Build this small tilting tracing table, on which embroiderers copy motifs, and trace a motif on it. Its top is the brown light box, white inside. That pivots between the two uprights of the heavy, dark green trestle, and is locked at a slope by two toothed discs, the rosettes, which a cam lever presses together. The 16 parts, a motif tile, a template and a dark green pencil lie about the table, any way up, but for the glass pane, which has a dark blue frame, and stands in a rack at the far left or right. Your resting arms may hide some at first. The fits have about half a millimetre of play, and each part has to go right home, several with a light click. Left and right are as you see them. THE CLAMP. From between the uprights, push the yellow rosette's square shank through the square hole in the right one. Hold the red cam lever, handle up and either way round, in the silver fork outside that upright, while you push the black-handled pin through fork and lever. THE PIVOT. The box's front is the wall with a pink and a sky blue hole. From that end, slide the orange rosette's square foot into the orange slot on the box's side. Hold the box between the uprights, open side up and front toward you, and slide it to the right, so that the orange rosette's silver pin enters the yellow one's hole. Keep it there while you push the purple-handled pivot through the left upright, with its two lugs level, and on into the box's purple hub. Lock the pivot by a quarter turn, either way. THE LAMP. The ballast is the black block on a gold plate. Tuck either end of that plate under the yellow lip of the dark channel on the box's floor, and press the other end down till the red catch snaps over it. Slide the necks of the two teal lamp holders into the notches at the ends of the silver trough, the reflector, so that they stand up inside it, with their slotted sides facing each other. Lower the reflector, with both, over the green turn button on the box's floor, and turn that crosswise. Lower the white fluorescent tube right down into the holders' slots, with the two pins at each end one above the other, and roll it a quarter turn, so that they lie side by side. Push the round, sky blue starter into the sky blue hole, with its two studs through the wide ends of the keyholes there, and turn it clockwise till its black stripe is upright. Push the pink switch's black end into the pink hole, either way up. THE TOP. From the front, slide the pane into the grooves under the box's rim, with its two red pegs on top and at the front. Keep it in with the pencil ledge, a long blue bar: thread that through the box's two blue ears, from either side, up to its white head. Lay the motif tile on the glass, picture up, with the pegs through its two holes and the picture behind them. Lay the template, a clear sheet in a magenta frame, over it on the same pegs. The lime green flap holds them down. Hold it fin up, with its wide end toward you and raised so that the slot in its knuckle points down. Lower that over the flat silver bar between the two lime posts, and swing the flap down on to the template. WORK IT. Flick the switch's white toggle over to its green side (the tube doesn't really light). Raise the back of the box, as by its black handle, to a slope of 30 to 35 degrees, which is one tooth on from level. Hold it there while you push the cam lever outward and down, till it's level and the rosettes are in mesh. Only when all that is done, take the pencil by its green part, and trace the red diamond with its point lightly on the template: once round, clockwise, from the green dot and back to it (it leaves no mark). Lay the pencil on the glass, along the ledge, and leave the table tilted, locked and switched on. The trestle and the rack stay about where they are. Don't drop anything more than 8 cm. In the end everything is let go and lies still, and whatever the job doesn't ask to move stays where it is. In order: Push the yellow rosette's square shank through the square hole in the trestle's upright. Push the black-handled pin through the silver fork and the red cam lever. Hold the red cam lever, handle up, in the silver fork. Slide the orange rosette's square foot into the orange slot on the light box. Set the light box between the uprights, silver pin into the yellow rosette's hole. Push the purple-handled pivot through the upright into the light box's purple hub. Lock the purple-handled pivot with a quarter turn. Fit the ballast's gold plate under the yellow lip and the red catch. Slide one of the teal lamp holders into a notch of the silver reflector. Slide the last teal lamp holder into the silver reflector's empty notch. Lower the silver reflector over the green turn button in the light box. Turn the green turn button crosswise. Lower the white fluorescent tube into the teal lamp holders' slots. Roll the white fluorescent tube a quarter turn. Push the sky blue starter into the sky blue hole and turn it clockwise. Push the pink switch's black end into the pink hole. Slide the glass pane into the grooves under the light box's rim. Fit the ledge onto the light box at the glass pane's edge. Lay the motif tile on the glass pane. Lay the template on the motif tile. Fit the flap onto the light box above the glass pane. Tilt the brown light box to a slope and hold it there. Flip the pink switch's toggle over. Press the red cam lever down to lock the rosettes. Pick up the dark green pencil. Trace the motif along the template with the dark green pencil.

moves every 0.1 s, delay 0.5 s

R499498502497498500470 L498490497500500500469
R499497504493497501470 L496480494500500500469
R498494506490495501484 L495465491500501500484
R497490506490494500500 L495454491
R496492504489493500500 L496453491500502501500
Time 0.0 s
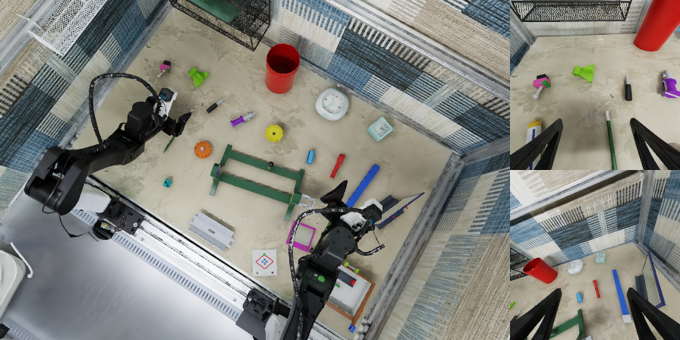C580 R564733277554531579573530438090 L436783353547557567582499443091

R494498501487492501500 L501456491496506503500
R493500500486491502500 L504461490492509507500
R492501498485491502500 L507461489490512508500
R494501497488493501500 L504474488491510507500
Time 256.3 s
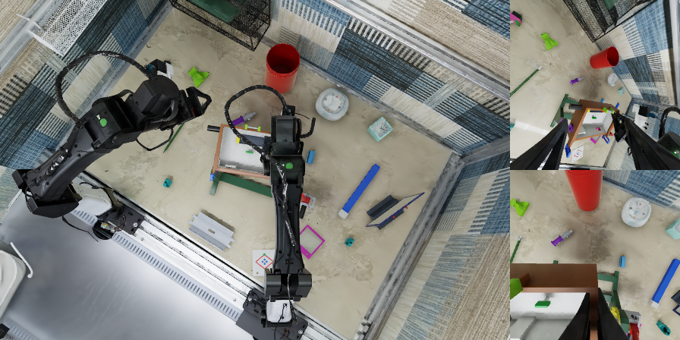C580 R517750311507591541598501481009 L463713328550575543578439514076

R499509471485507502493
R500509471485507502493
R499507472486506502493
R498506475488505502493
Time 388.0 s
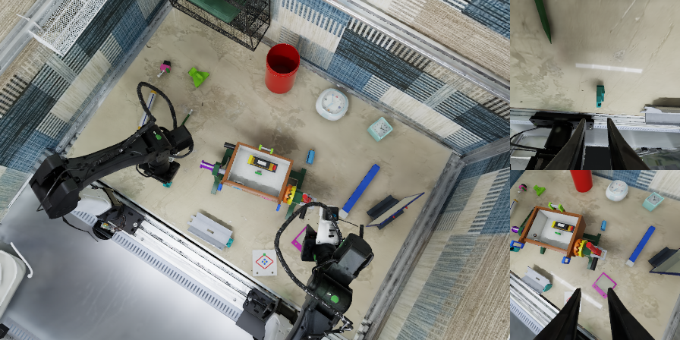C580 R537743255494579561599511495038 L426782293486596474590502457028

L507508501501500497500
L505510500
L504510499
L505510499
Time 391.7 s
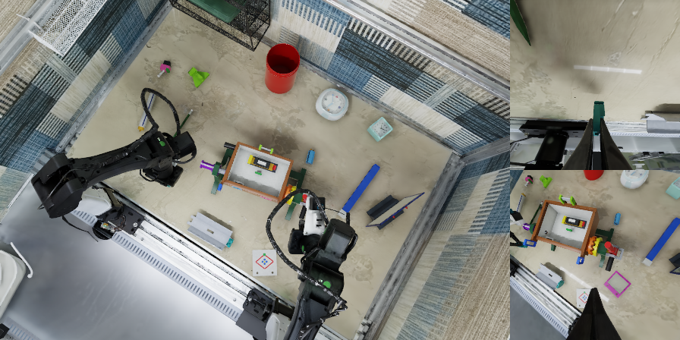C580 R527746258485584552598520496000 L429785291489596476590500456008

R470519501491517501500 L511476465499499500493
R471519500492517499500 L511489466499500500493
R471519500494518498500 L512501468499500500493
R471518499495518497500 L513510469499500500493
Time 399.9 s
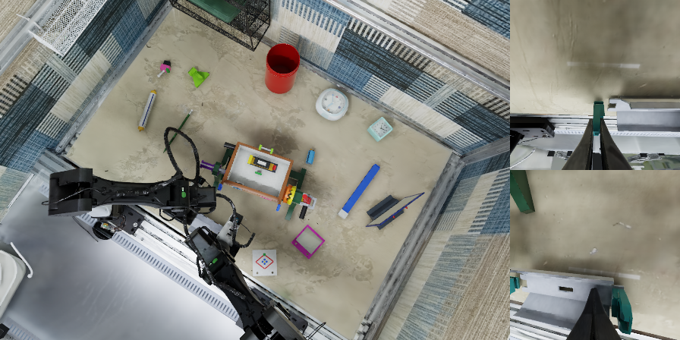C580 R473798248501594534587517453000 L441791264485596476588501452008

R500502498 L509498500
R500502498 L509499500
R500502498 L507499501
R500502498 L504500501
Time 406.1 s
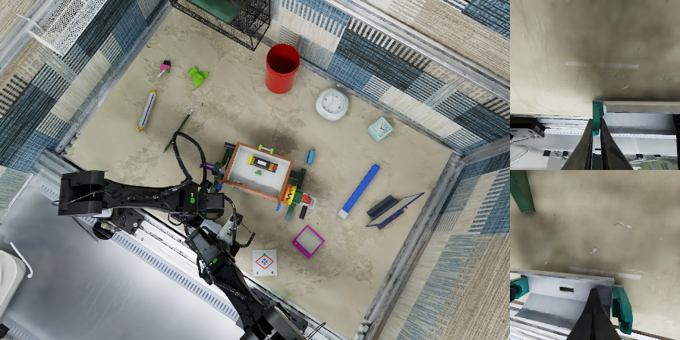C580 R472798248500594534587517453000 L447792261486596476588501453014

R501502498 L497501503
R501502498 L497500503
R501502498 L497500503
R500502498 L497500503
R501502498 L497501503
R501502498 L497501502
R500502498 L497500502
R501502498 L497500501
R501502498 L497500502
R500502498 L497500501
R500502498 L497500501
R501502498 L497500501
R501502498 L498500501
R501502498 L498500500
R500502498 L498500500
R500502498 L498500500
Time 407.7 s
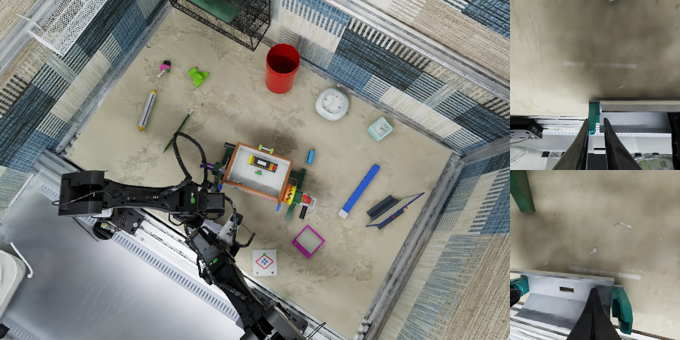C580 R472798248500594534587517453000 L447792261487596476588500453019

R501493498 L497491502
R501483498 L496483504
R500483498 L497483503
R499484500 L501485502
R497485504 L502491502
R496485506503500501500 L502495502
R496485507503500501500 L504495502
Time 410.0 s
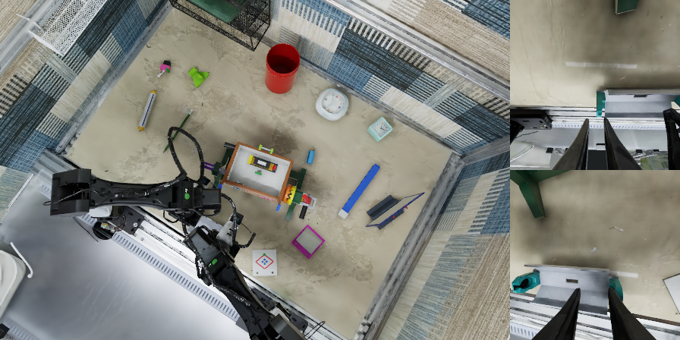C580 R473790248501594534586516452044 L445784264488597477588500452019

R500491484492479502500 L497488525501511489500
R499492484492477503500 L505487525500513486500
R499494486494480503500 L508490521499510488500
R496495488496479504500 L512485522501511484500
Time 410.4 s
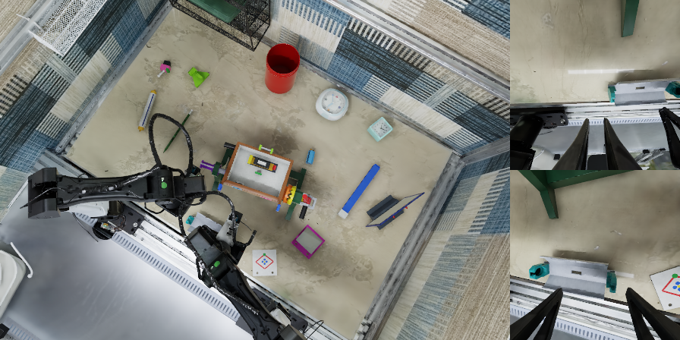C580 R474784247499595531590514460088 L440774272496598483586494449019

R493495490498477505500 L515480524502513481500
R494497492498480505500 L514481523502510482500
R493498494500479506500 L514478526505511481500
R492501495501477506500 L513477527507513480500
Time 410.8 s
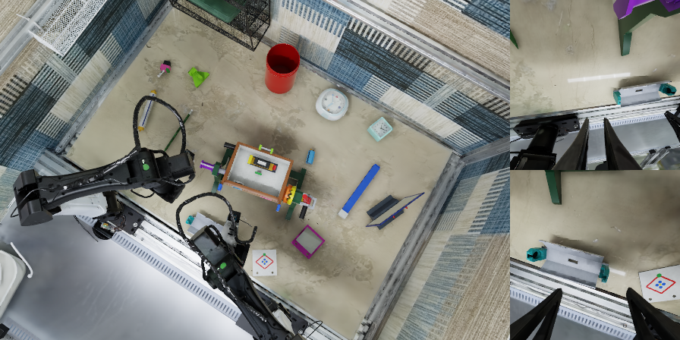C580 R476781243494597525596512477088 L438769284507599486581486443019

R492502495502480506500 L512480524507511482500
R490502497504479506500 L511476527510512481500
R488501500507478507500 L509474529512513481500
R489502501506481507500 L509477526511510483500
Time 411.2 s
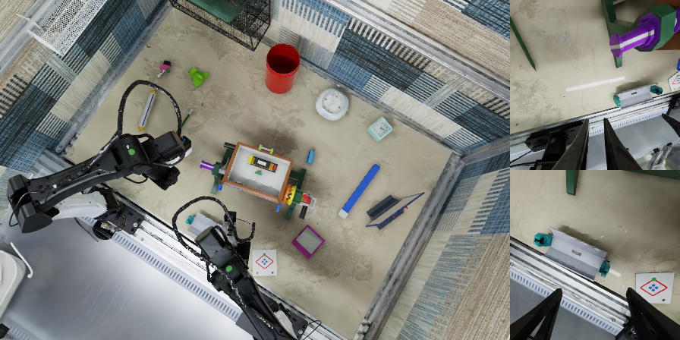C580 R476778242488596524599515491088 L438764291518598487575478438019

R487501504509480507500 L508475527514511483500
R485499506511478508500 L506473527516512483500
R484498508514476508500 L503470531518511484500
R484496509515475507500 L503469530519511484500
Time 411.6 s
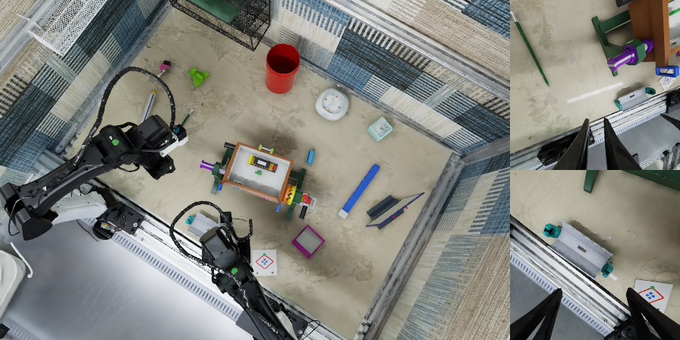C580 R475778242480595525598518511088 L437758300532594494567473431019

R485494509516474506500 L504472525518511486500
R486494509517473505500 L504475523517511488500
R488493508516473503500 L504476521516510490500
R488493506516472502500 L505476520516509490500
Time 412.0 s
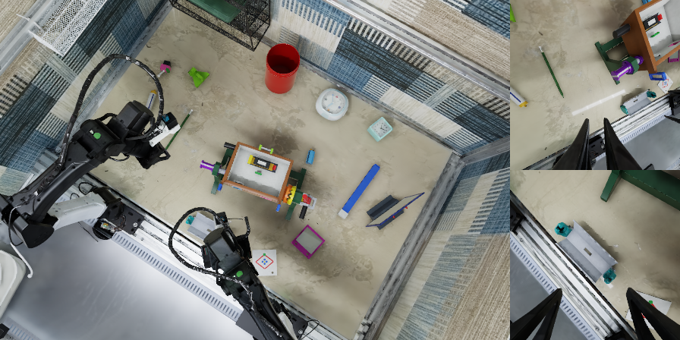C580 R474778243473592529595519526088 L435752307541591502561474425019

R491493504513471499500 L507481514512508491500
R494494501511470497500 L510486509509507492500
R496497498507469494500 L512489507506506493500
R497497497503469493500 L513491507505504494500
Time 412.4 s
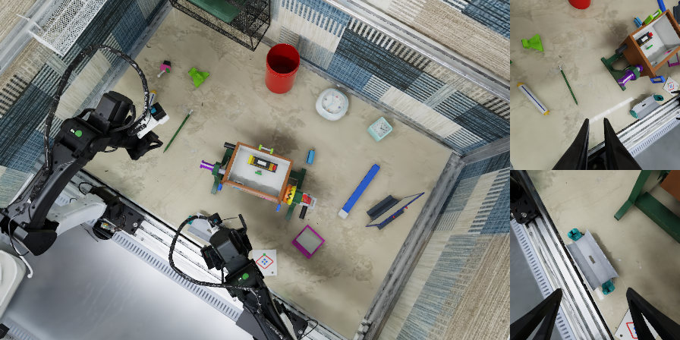C580 R472776246464586536587516547088 L432746314549586513555481419019

R492505498501474495500 L512491507504503494500
R488512498499481498500 L512491507504503494500
R486516496499486500500 L511492506503503495500
R486514498499489502500 L508495504502502496500
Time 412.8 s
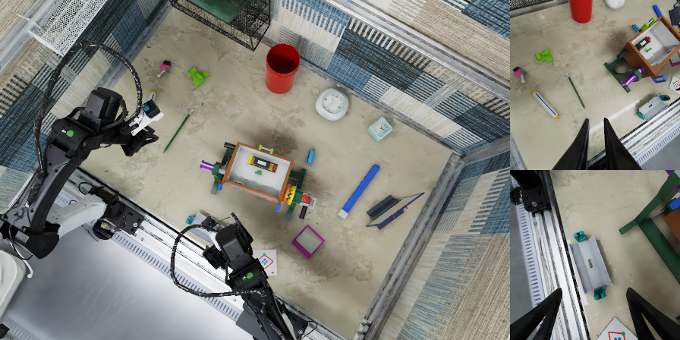C580 R473775248460584537574506567088 L430743317552584518551486415019

R486512499500491503500 L505498503
R486513498499491503500 L503501501
R486513497499492503500 L501503500
R487514497498492503500 L500502500
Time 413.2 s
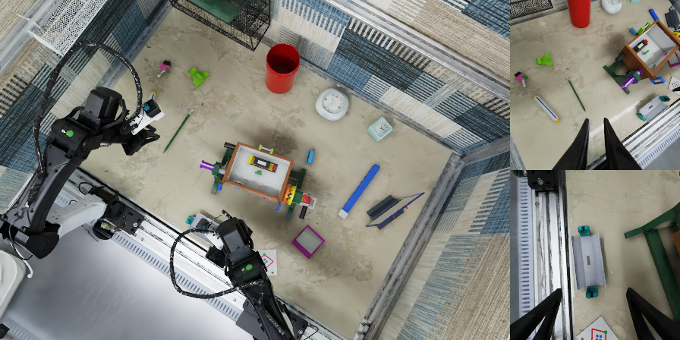C580 R473776249461587531560499580088 L431741318554582519549487414019

R487514496498493503500 L499502499
R488511496498493504500 L499502499
R489509494498494504500 L499501499
R490506494498494504500 L499502499
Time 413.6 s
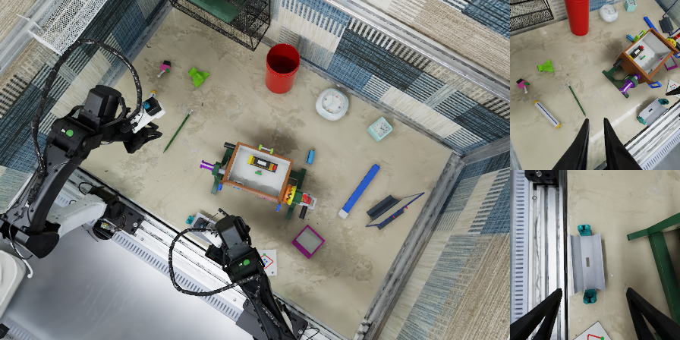C580 R472779251461587530556497582088 L433740319557580519547487413019

R491507493498495504500 L499502499
R491507493498495504500 L499501499
R491507493498495504500 L499502499
R492505494498495503500 L499502499
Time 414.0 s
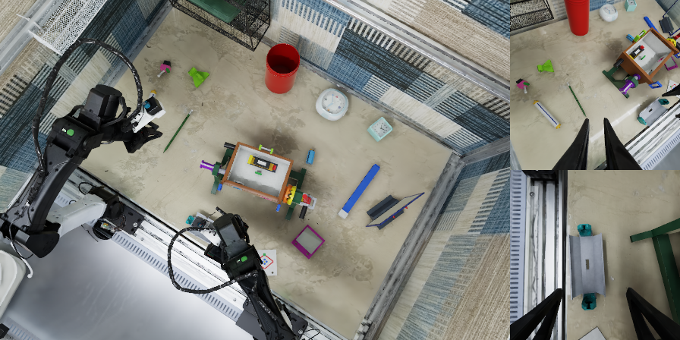C580 R471781251461588529555497584088 L433740319557580519547487413019

R493502496499497503500 L499501499
R496500498 L499501499
R498500499 L499501500
L498501500
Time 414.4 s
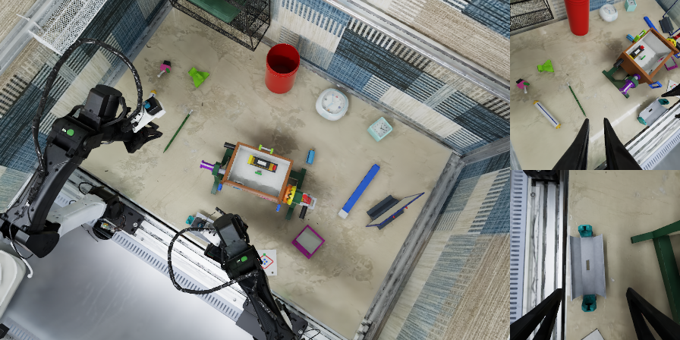C580 R470782251459587528553498585088 L433740319557580519547487413019

L499501500
L499501499
hold
hold
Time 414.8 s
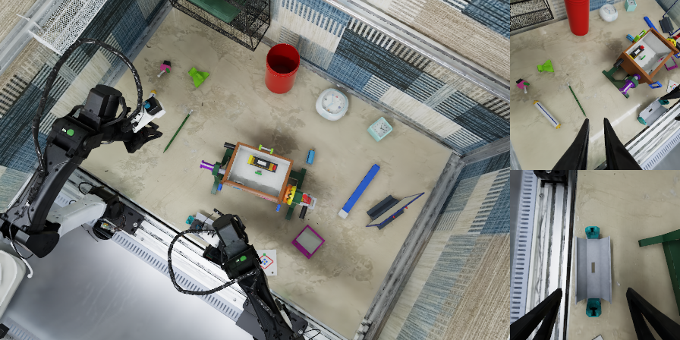C580 R469783250456586525551500586088 L433740319557580519547487413019

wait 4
R496510502500500499500
R492517503
R492519504
R493518507
R493513510501502500500
R493512511
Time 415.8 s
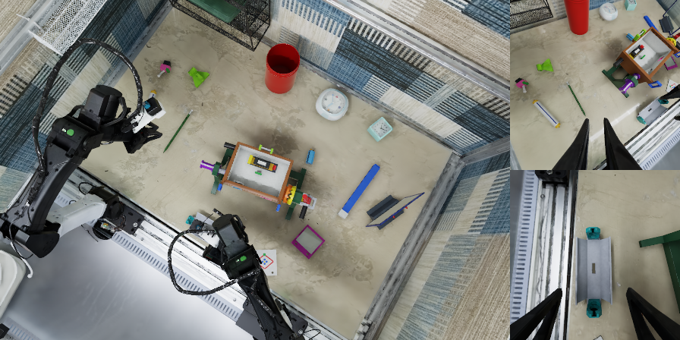C580 R468783250456586525550500586088 L433740319557580519547487413019

R496509509
R497507507
R497506506
R497508506
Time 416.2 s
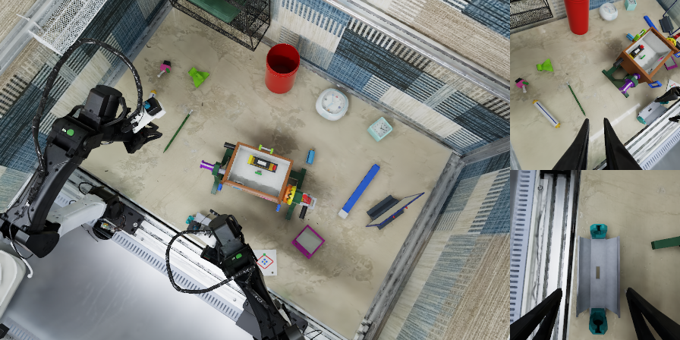C580 R466789249456587523549501587088 L433740319557580519547487413019

R498509506
R498510505
R498509505
R499507505
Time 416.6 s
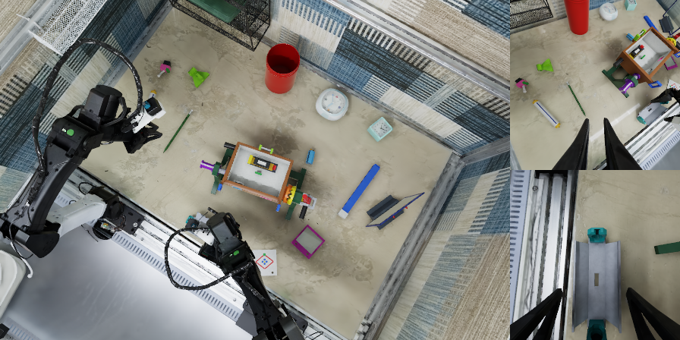C580 R464791251456586524549501587088 L433740319557580519547487413019

R500505505
R501503504
R501503503
R502503502
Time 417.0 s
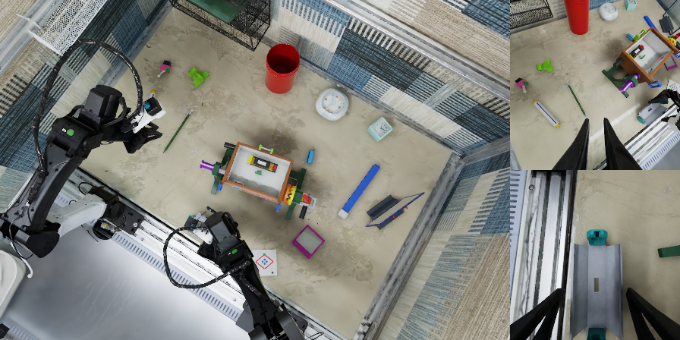C580 R463793251456586523549501587088 L433740319557580519547487413019

R502503502
R502503502
R501503501
hold
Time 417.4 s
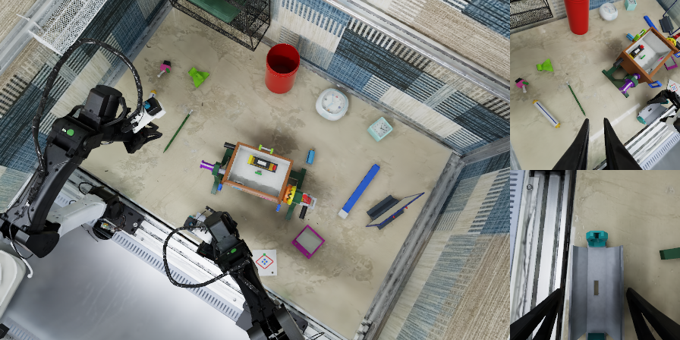C580 R462794252455586524549501587088 L433740319557580519547487413019

hold
hold
R500500500500499500460
R500500500500499500460
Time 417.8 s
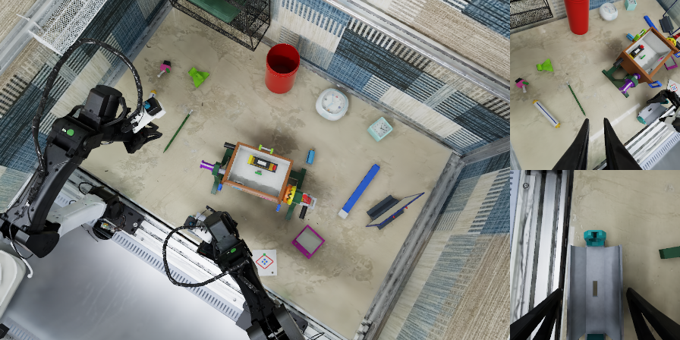C580 R463794252456587524550501587088 L433740319557580519547487413019

R500500500500499500460
R500499500500499500460
R500499500500500500460
R500500500500499500460
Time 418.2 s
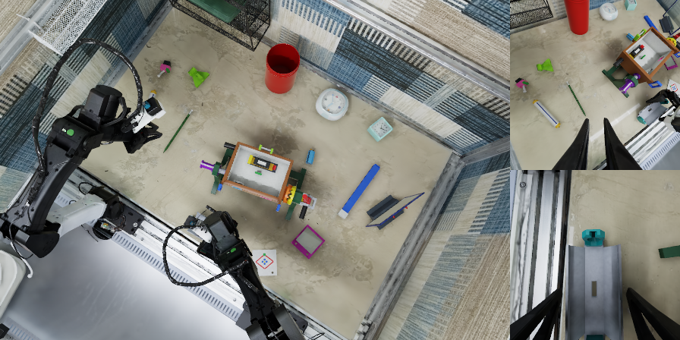C580 R463795253457587525550500586069 L433740319557580519547487413019

hold
hold
hold
hold
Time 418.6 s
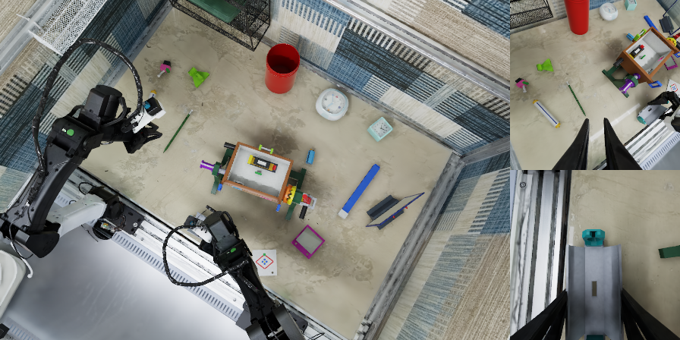C580 R463795253457587525550500586068 L433740319557580519547487413019

R499489500
R499478501
R497458507
R495439513
R496423520503500502490
R501419519502499501490
R513424517499498499490
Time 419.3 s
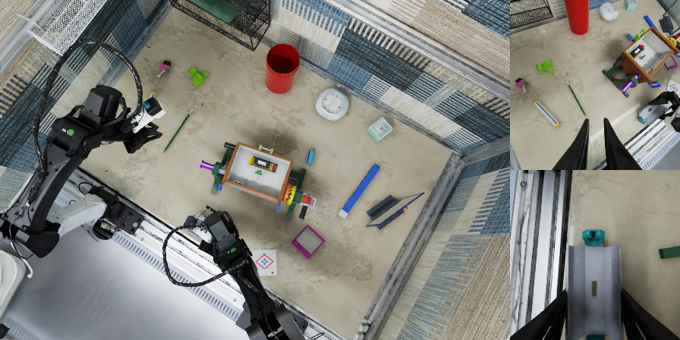C580 R463794252458588523550501587068 L433740319557580519547487413019

R521430516497496498490
R529442520495494498490
R533454524494492498490
R534472522493492499490
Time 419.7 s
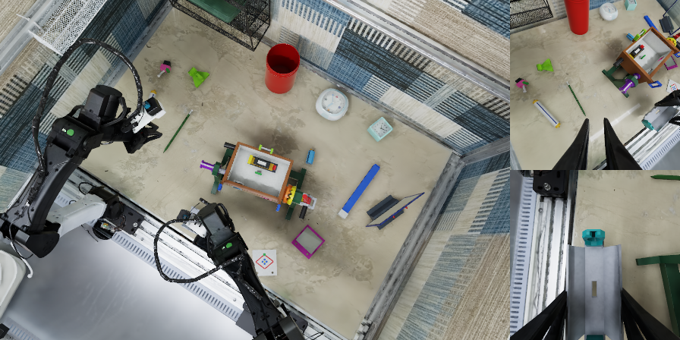C580 R460775259457586526549499587068 L433740319557580519547487413019

R531482519495491500490
R527487516496491502490
R516489509497492503490
R517488512499493504490
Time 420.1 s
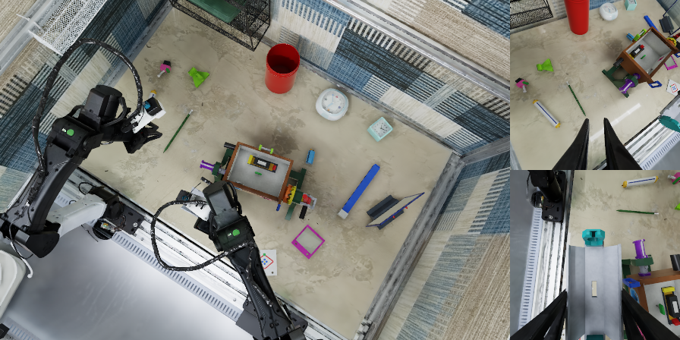C580 R468753272457586527548496588068 L433740319557580519547487413019

R520489514500493505490
R525488521501493505490
R521491516501495505490
R521494513501495505490
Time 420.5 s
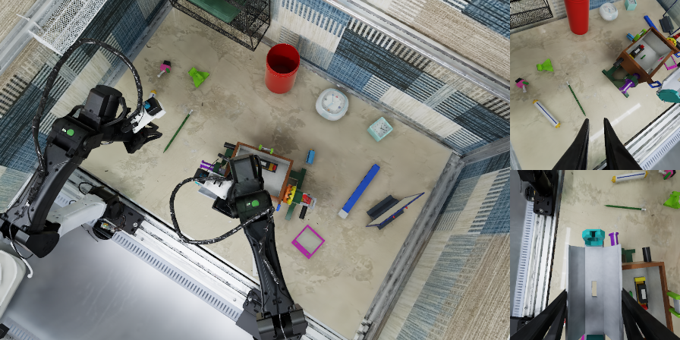C580 R478750280458588522544499590068 L433740319557580519547487413019

R522496510501494506490
R522496513502495506490
R522497513502496506490
R514502507501496505490
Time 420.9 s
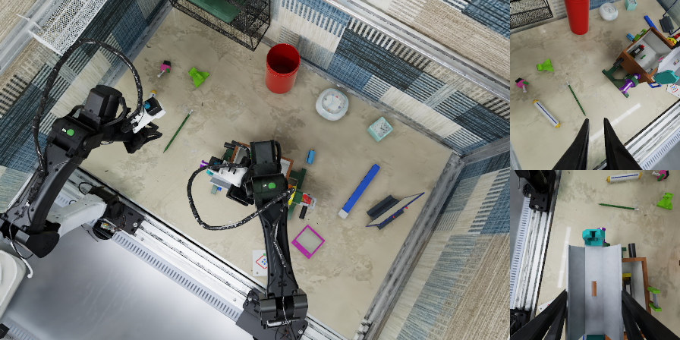C580 R486749288456587520541500591068 L433740319557580519547487413019

R506504502501496505490
R501505499501497505490
R500505499501498505490
R499505499501499505490
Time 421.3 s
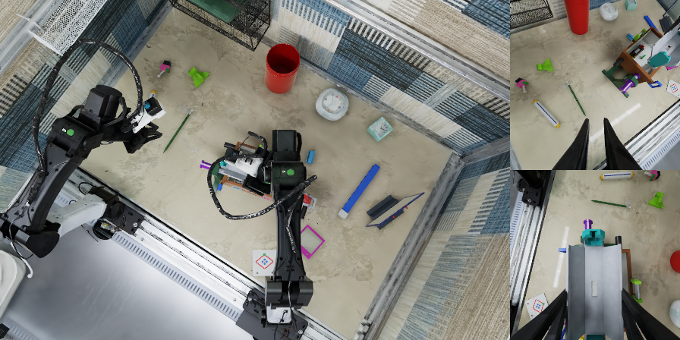C580 R495750294453586520538499592068 L433740319557580519547487413019

R501503501501500504490
R501503501501500504490
R501502501501500504490
R500503500500500504490
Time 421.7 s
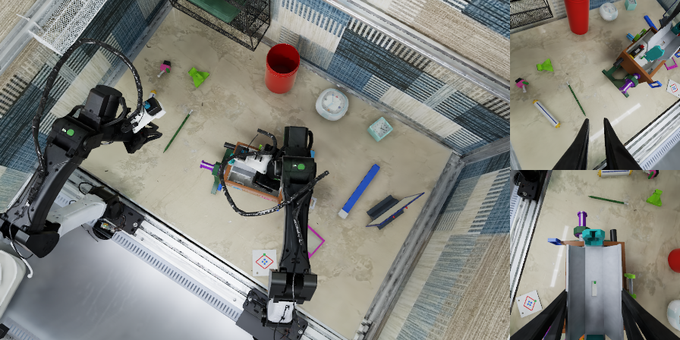C580 R499753295451585519535499594068 L433740319557580519547487413019

R499501500500500504490
R498499500500500504490
R497499499500500504490
R497499498499500504490
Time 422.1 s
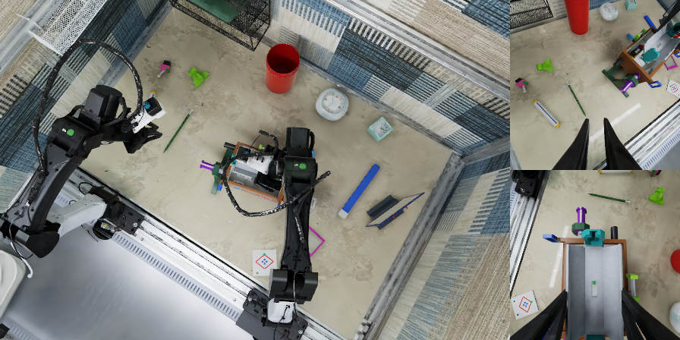C580 R500756296451585520535498594068 L433740319557580519547487413019

R497499498499500504490
R497498498499501504490
R498498498499501504490
R499499498
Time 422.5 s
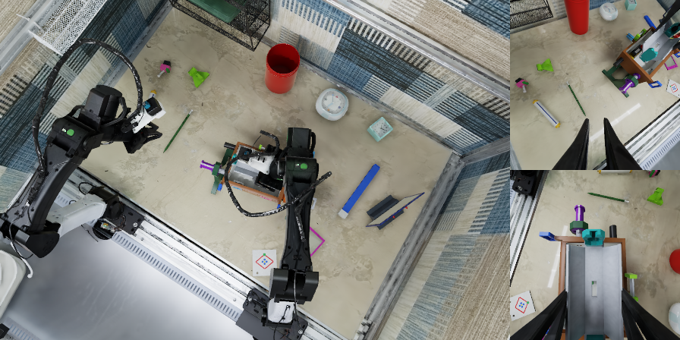C580 R501756297451585521534497594068 L433740319557580519547487413019

R499498498
R499499499
hold
hold
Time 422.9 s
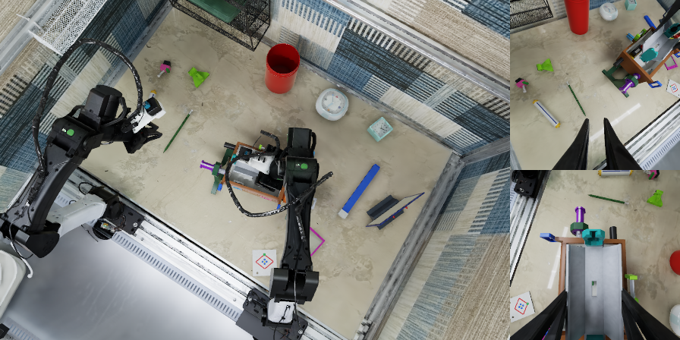C580 R501757296449584520534498594068 L433740319557580519547487413019

hold
hold
hold
hold
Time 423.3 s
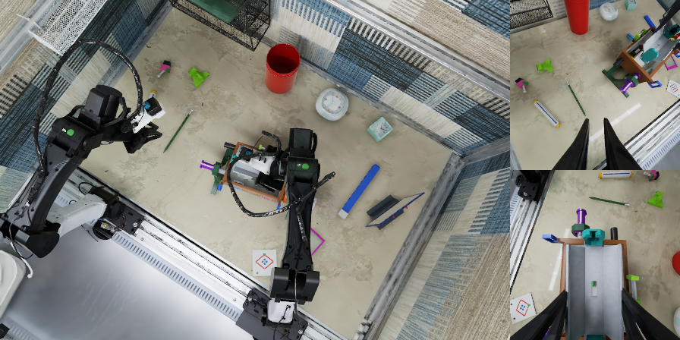C580 R500757296447583520534499594068 L433740319557580519547487413019

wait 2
R500501499
R500503500
R500504500
R500504501
R500504501
R500504501
R502501501502500499490
R504499501
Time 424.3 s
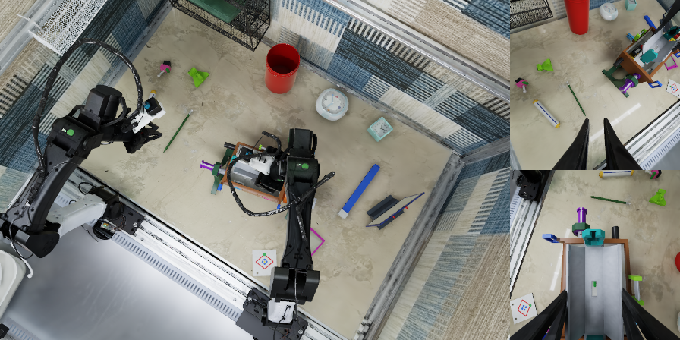C580 R500758296447583519535501594068 L433740319557580519547487413019

R505498501502500498490
R505500501502500498490
R505501501502500497490
R504503500501500497490
